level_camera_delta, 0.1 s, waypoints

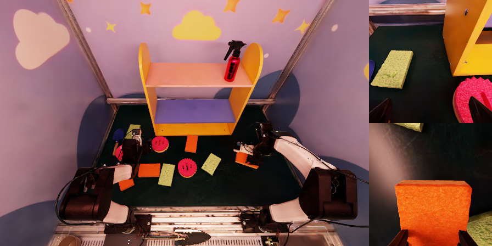R 349 718 335, -15 98 9, 35 -4 94, 54. L -243 716 446, 0 43 90, 100 2 -1, 98. Camera 799, 1 78 63, 100 -1 0

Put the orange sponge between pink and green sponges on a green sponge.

R556502536496484500460 L500500500
